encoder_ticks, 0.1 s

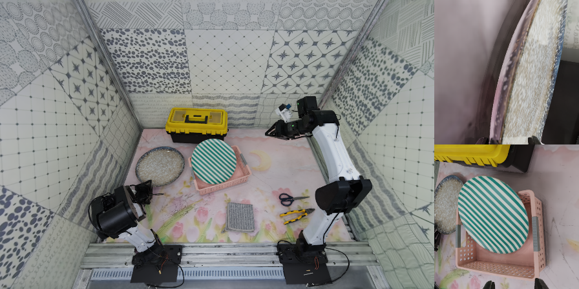R joints 2 105 119 -73 -35 7, 419 -182 301, 38 60 -70, 23 -80 -56, 30. L joints 34 93 13 46 34 -68, 312 404 27, 88 -8 -47, 47 -5 88, 26. Camera -117 60 882, 63 -1 -77, -1 -100 1
2076,3240,3396,1215,1651,2127,30,2438,3112,2198,2576,2439,1277,26

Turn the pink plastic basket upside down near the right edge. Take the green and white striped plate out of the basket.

2065,3278,3275,1537,1561,2312,30,2474,3032,2184,2426,2515,1348,26
